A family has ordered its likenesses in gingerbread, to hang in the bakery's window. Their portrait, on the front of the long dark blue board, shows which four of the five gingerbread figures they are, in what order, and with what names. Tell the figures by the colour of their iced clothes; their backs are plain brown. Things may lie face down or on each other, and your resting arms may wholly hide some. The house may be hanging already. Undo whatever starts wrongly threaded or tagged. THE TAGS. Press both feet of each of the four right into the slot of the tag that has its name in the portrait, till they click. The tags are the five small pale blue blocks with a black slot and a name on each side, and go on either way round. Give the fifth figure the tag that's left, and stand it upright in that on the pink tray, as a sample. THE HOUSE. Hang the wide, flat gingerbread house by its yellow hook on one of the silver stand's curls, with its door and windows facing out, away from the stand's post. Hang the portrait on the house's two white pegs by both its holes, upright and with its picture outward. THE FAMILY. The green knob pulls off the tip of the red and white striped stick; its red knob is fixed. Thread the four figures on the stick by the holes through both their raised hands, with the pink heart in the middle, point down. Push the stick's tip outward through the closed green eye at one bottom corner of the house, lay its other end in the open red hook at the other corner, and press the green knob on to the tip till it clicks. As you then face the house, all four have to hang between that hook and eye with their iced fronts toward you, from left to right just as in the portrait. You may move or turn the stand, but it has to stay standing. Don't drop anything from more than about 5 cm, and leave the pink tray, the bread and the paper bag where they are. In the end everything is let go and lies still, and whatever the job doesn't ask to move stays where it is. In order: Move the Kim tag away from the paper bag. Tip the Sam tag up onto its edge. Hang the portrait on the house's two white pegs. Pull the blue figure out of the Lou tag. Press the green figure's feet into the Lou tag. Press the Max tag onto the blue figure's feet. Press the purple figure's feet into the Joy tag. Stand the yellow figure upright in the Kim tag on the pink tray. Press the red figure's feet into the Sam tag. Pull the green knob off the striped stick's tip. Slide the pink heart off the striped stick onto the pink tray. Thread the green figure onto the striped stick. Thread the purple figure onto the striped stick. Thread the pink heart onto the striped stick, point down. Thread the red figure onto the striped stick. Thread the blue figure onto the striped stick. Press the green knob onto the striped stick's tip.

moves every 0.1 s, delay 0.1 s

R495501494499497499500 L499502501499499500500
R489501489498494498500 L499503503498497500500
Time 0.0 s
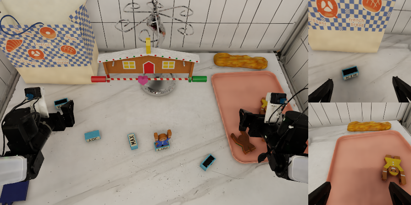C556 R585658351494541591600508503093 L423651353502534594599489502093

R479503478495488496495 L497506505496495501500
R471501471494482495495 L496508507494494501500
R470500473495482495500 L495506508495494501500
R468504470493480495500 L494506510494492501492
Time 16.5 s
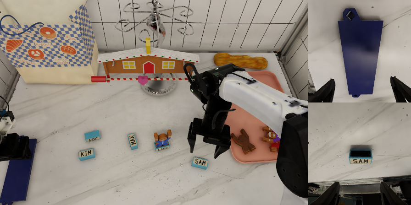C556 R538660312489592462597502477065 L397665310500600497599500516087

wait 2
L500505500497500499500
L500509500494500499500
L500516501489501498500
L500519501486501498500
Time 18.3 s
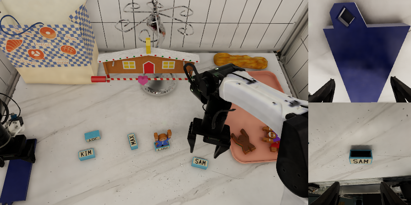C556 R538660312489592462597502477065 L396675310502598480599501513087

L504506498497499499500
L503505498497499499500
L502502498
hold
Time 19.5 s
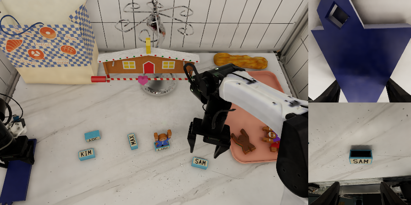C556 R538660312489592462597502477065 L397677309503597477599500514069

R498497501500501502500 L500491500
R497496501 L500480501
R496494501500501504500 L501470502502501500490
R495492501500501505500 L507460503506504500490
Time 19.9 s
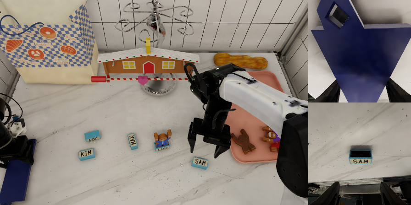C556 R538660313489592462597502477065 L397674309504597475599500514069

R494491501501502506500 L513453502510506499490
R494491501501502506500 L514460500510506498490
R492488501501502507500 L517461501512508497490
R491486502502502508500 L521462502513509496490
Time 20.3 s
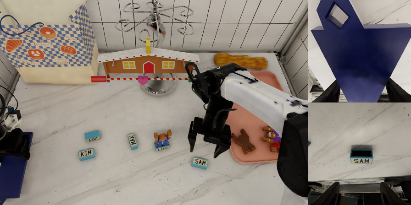C556 R538659313486591461597504475065 L400662309501599483600500509069

R490484502502502509500 L523461503515510496490
R490482502503502510500 L526458504517511495490
R489480503503503511500 L528458504518512495490
R490481502503502510500 L525466505516511495490
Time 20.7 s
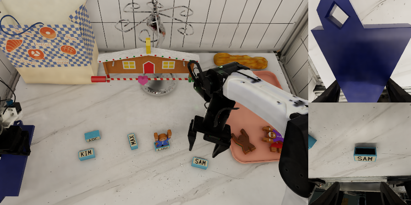C556 R537658313481590462596509473065 L406652309502600495600498501069

R489481502502502510505 L527466506519512494490
R488480502502503511505 L529466507521514494490
R487478502502503512505 L534467508524516494490
R487476502502504513500 L537471507525517494490
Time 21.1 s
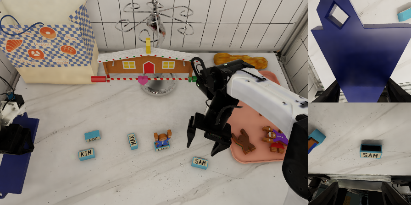C556 R535655314474589463594515470070 L413641310505599511599496488069

R486476502503503514500 L538478507525517493490
R486476502503503514500 L537482509525517493490
R486476501502503514500 L536481513527517493490
R486476502502504514500 L536479515528517494490
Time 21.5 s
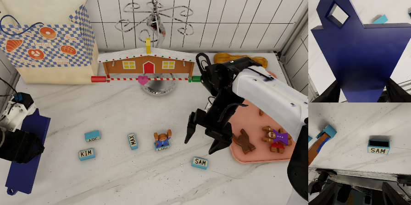C556 R532650314464586465591525467072 L426635308514594530595495470069

R486476502503504514500 L537477517529517494490
R485475503503504514500 L537475517529517493490
R485475503503503514500 L537474517530517493490
R485476503503504514500 L537473517530517493490
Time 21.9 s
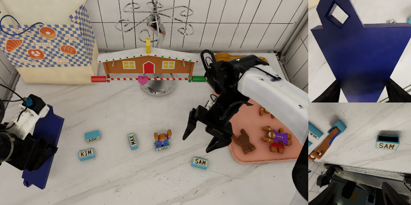C556 R530647315456583466587532464072 L435631308523587544590498457069

R485476504503504514506 L538472517531517493490
R485475504504504515506 L537470517531517493490
R486474503504504515500 L537468517531516493490
R486475503503505515500 L538466516532516493490
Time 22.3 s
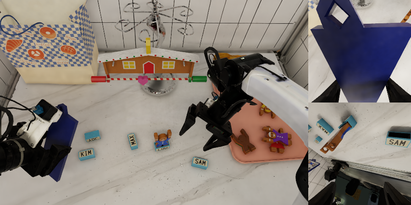C556 R527643315447579469583541461077 L445628308534575556582505443069

R486476503502505514500 L538465516532516492490
R486477502502505514500 L538463515532516491490
R486478501501504514500 L538461515532516491490
R486478501502504514500 L539459513533516491490
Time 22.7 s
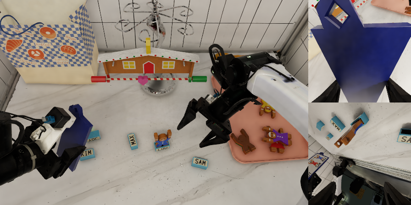C556 R525638316438574472577549459077 L456624309547561564572515433069

R487477501502505515505 L539458512534516490490
R487477501502505515505 L538456510535516490490
R487476502502505515500 L538454510535516490490
R486476503502504515500 L538451508536517490490
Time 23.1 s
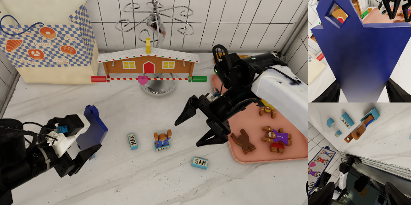C556 R522634317431568476570556456081 L466621310560545566562526426069

R486476502502504515500 L538450506536517490490
R487476502502504515500 L538450504536517490490
R488476502502504515500 L538454502536517490490
R488475502502504515500 L537456501536517489490
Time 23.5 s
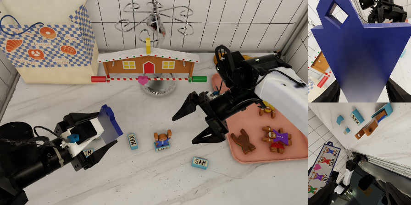C556 R520630317424561479563563454081 L477615311572527564552540425069

R488475502502504515500 L535461499537517489490
R487475502502504515500 L535463497537518488490
R487474502503504515506 L534469494538518488490
R487474502503503515506 L533471491539518487490
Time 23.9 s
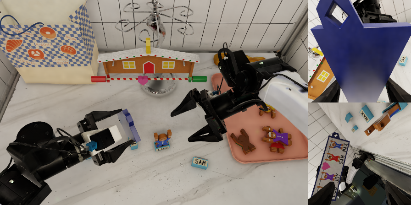C556 R518627318418554482555568451082 L488617313582514555542552425069

R488474502503503515500 L529473489538517486490
R489476502503502514500 L524472488536515486490
R490478501503501512500 L518468487534513486490
R491480500503500511500 L512464486530510487490
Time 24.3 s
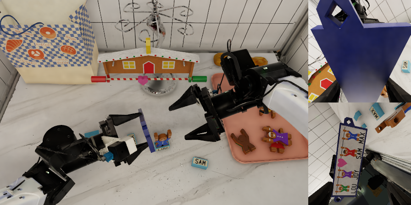C556 R516623319413547486547572449087 L498622314590502544533563430069

R491482499503500510500 L508466486527509488490
R492483498503500509500 L506470486524508490490
R493482498503499509500 L505476488521507491490
R493482499504499509500 L504477489519506492490
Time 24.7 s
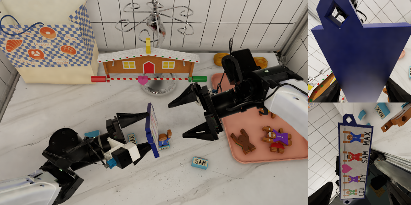C556 R515621320411543488542574447087 L502621313593491537531571437069

R493482498504499509500 L502475490517504492490
R492482498504499510500 L500474490515503492490
R492480498504500510500 L499474491513502493490
R492479498504500510500 L498476492512502494490
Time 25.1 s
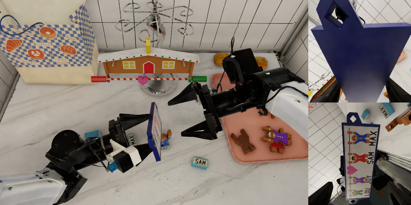C556 R514620320409540490538575447087 L503621312593487533531574441069

R492481497504499509500 L498478493511502495490
R493483497504498508500 L498479493510502494490
R494485496504497507500 L498480494509501495490
R494487495504497506500 L498483496508501495490
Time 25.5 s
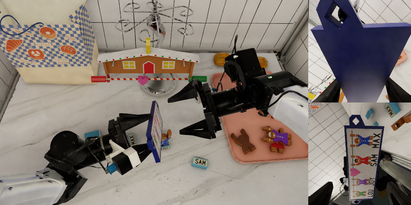C556 R513618321407537492535577446087 L503619311594484531532576443069

R495488495504497506500 L498487497505500497490
R496489496503497505500 L498491498504500498490
R497492498502498503500 L499495500
R498496499 L499497500
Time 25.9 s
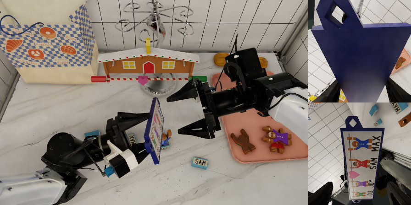C556 R512616320406533491533579449087 L503616310594481530533578447069

R499497500
hold
hold
hold
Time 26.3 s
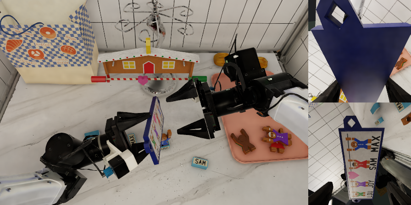C556 R512615319406533490533580449087 L503615310593480529534578448069

L501502501
L501502501
L500502501
L500502502
L500502501
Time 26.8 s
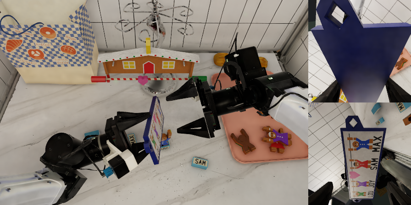C556 R512615320406532491532580450087 L503615310593479529534578448069

L501502501
L500502501
L500502501
hold
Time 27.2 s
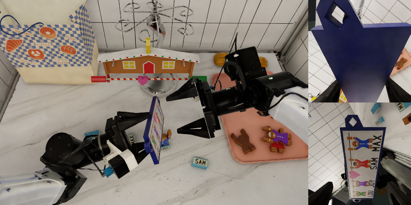C556 R512615319406532491533580449087 L503615310593480529533578447069

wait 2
R497503500
R494504499
R488507497501500498500
R485511496
R485513497500501497500
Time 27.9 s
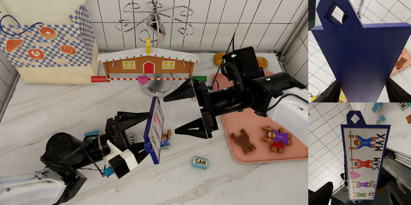C556 R510615318406533489533580451087 L503615310593480529533578447069

R487513500500502497500
R490511503500502498500
R491511503
R492511503
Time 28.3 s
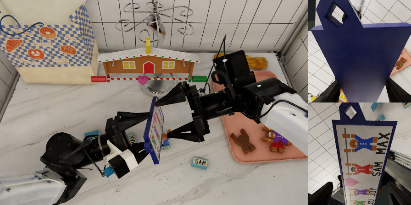C556 R505616317407534489535580452087 L503615310593480529533578447069

R493511502499502498500
R493511502499502498500
R493512502499502498500
R495512502498502498500
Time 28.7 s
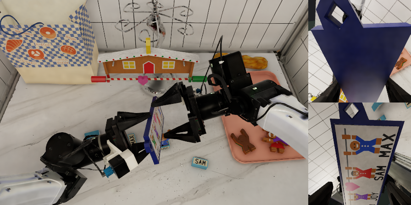C556 R503617317407534489535581453087 L503615310593480529533578447069

R497511503498502499500
R499510503498502499500
R499511503498502498500
R499510503498502498500
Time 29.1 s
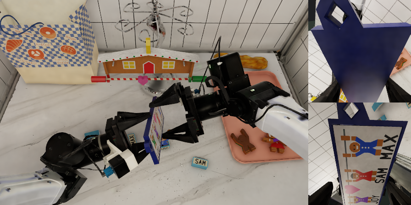C556 R502617317407534489535581452087 L503615310593480529533578447069

R499510503
R499509502
R499507501
R499505501
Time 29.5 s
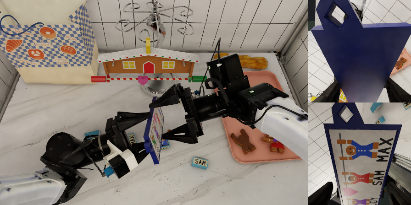C556 R502619317407535490535580451087 L503615310593480529533578447069

R499503501
R500503501
R500502501
hold
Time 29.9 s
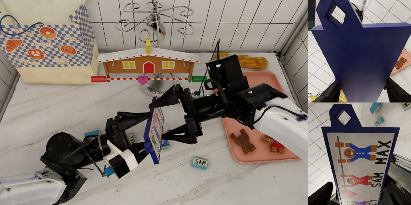C556 R502619317407535490535579451087 L503615310593480529533578447069

hold
hold
hold
R500499499500500500460
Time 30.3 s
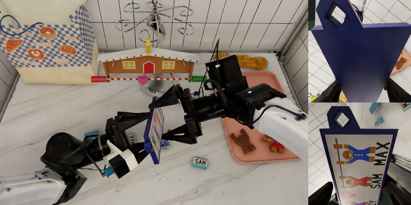C556 R502620317407536490536579450087 L503615310593480529533578447069

R500499499500500500460
R500500500500500500460
R500500500500500500460
R500499500500500500460
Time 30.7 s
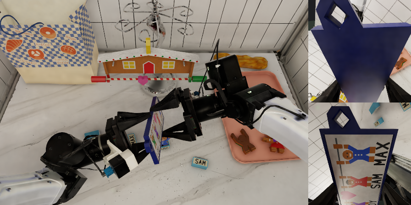C556 R502620317407536490536579450070 L503615310593480529533578447069

R500499499
R500499499
R500500499
hold
L500500500500500500518
L500500500500500500518
L500500500500500500517
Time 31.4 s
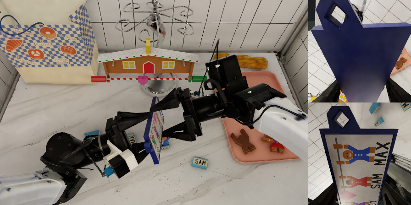C556 R502620317407536490536579450070 L503615310593480529533578447085

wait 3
R504497500 L496499499
R507496501 L491498497
R513494503502502500490 L480496494
R516492505503503501490 L471494489
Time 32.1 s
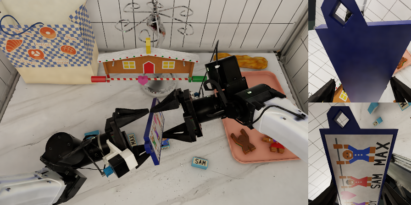C556 R503620317407536490536578449070 L502615310593480530534578448086

R514493512507510500490 L467489486498501500500
R508497516510515499490 L468485485496501500500
R502499518511518499490 L476478489491500502500
R499497524512520500490 L483475493487498504500
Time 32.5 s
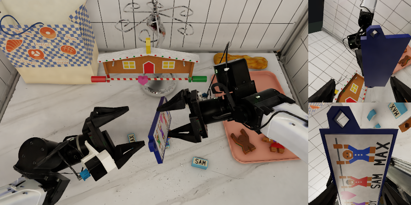C556 R507622319408539502533579449070 L490607307591476533538579452086

R497495525513519500490 L489475498483497505500
R496494528514522500490 L488480505478493506500
R496493531516524500490 L485490511472490507500
R496493533517527500490 L482507513468486508500
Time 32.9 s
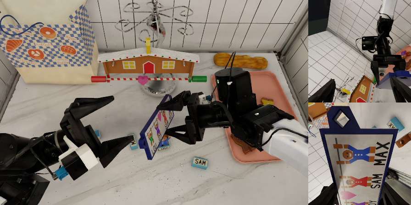C556 R506625323411541518528582450070 L487594305590479537539576449086

R497492536518529500490 L480519513467484508500
R499491537518530500490 L478529512467483508500
R501489538519531501490 L476532511467483508500
R502487539519531501490 L475528509469482507500
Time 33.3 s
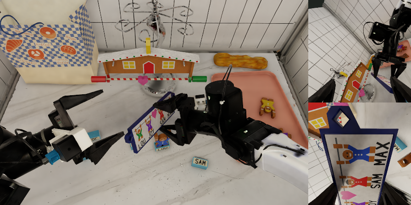C556 R503630328420542542522586454070 L481594308585496553543564436086

R503488539519531501490 L474523507471482506500
R503490539518532501490 L474521505473483506500
R504495538517532501490 L473520504473483506500
R505496537517532501490 L473521503474483505500
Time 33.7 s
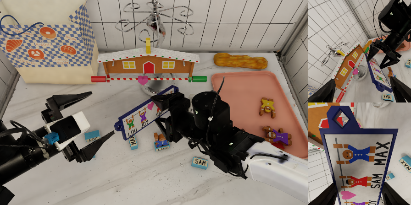C556 R501631336436536568514592464070 L474599311573518566552548429086

R507494537517532501490 L473521501474483505500
R508492535518532501490 L474530500475483505500
R508490534518532502490 L475538500476484505500
R507485531518530503490 L479547499479486504500
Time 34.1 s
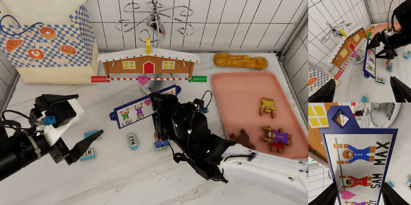C556 R501636342454531583511595470070 L467603312562534571561536430086

R507480529517527504490 L482546499483489503500
R507476525515523504490 L486544498487491502500
R507477520513519504490 L489538498490493501500
R506482518512517502490 L492528498493495501500
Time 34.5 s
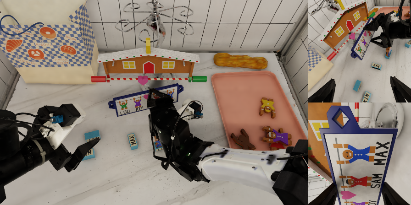C556 R501636349475521595506598480070 L462618312551550570568526432086

R505487516511516501490 L493522499495496500500
R504490515510515501490 L494516500496497500500
R504490512509513501490 L496514499497497499500
R503489511508512501490 L497511500
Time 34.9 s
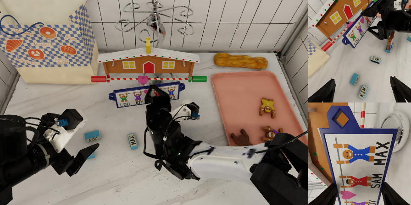C556 R501637352485515598505599486070 L461624312548554569570524433086

R503489510507511501490 L498510499499498499500
R502491511507511501490 L499506500
R502493511507512500490
R502495510507511500490
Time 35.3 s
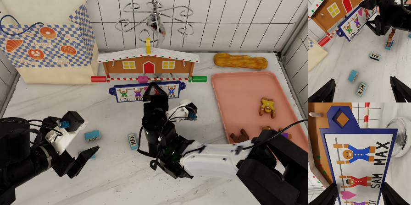C556 R501636354494510599505599491070 L460627312547556568571522433086

R502494507506509500490
R503492505504506501490
R503491504503504501490
R502491504503503501490
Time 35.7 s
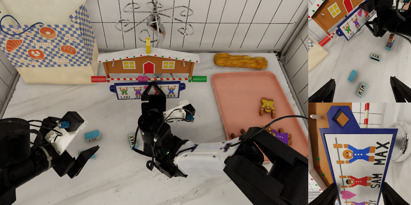C556 R501637355499507600505600493070 L460627312547556569572522434086

R501492504503503501490
R501493504502503501490
R501497503
R501502501
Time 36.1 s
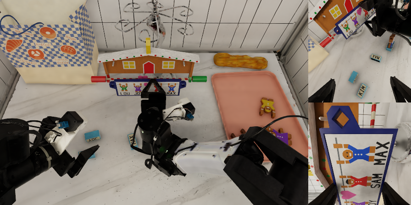C556 R502633356502504600503600496070 L460627313547555569572522434087

R501504500
R500504500
R500502500
hold
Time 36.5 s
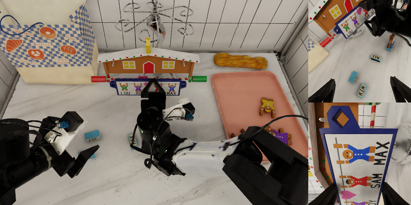C556 R502634356502505600504600495070 L460627312547554569572522434087

hold
R500497501500499500490
R500493502
R500483505501498500490
R499472506501497500490
R500467510502496500490
R501463512502496501490
R501469512502496501490
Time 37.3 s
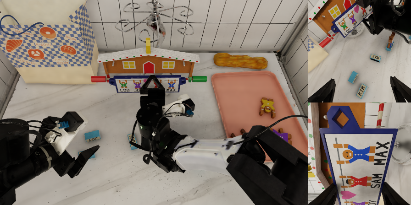C556 R502631358502505600505600495070 L460627312547554569572522434087

R499478510501497501490
R499484508501497500490
R499487507
R499488507
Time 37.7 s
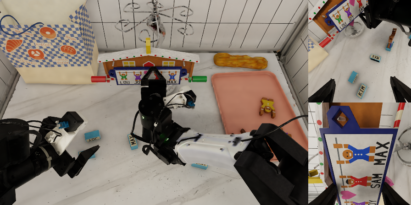C556 R502626362501503600505600496070 L460627312547554569572522434087

R499490508
R499492506
R499494504
R499497502
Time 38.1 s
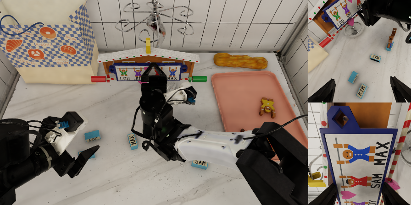C556 R502624363501503600504600497070 L460627312547554569572522434087

R499497502
R499497502
R499497502
R499496501
R499496501
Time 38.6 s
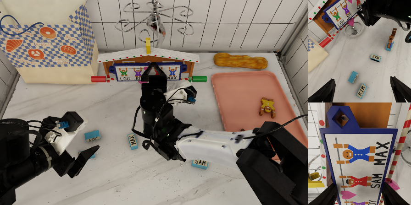C556 R502625364499503600505600497070 L460627312547554569572522434087

R499495500
R500495500
R501496500
R501496500
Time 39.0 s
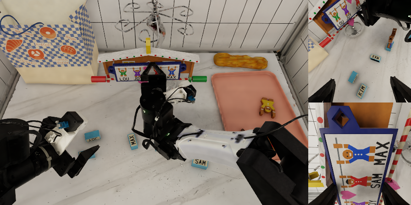C556 R501625364499504600505600497070 L460627312547554569572522434087

R501496500
R502497499
R503497499
R504498499
R503498499
R503498499
R502498498
R502498498
R502499498
R501501499
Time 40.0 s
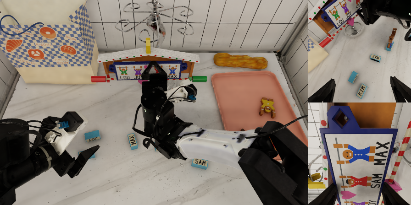C556 R502624364499503600504600497070 L460627312547554569572522434087

R501502499
R500502499
R500502500
hold
